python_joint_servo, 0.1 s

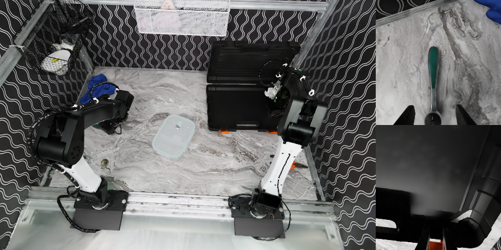R joints -14 124 106 -71 -1 -25, 408 -406 72, -1 2 -100, 18 -98 -2, 16. L joints -11 96 55 -40 -39 -76, 316 350 69, 23 60 -77, 93 -37 -1, 47. Camera -159 -36 855, 53 2 -85, 5 -100 1
right.servo_j([-0.250, 2.172, 1.845, -1.239, -0.016, -0.433])
right.gripper.move(0.016)
left.servo_j([-0.199, 1.669, 0.957, -0.703, -0.682, -1.319])
left.gripper.move(0.047)

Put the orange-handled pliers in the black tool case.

right.servo_j([-0.320, 2.003, 1.633, -1.152, -0.029, -0.756])
right.gripper.move(0.027)
left.servo_j([-0.202, 1.669, 0.954, -0.699, -0.680, -1.318])
left.gripper.move(0.046)
